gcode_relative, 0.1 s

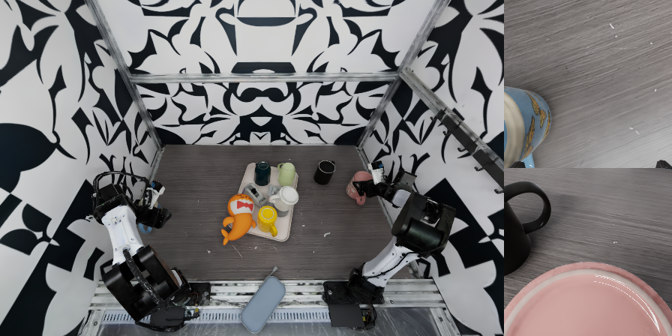R 428 -456 92, 79 23 -58, 28 -96 0, 90. L 248 403 150, 48 -21 -85, -36 -93 3, 81. Camera -126 63 885, 63 -1 -78, -1 -100 1

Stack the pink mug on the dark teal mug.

T1 G91 G1 X0.3 Y0.0 Z0.2 A0.0 B0.0 C0.0 S90.8
T2 G91 G1 X-0.2 Y15.9 Z0.8 A0.1 B-0.6 C4.3 S89.9
